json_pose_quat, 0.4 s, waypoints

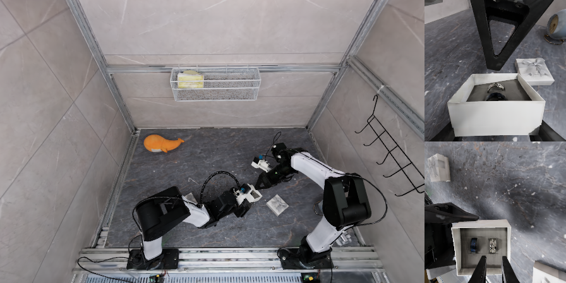R 268 -144 112, -14 58 -80, 44 -69 -58, 19. L 230 -88 83, 50 -75 -43, -83 -56 1, 68. Camera -122 67 901, 64 0 -76, 0 -100 0
{"right": {"position": [0.268, -0.144, 0.112], "rotation": [0.314, -0.919, -0.238, -0.003], "gripper": 0.019}, "left": {"position": [0.230, -0.088, 0.083], "rotation": [0.256, 0.748, -0.393, 0.470], "gripper": 0.068}}

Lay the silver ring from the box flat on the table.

{"right": {"position": [0.258, -0.129, 0.088], "rotation": [0.317, -0.915, -0.250, 0.010], "gripper": 0.018}, "left": {"position": [0.230, -0.088, 0.082], "rotation": [0.256, 0.748, -0.393, 0.469], "gripper": 0.066}}
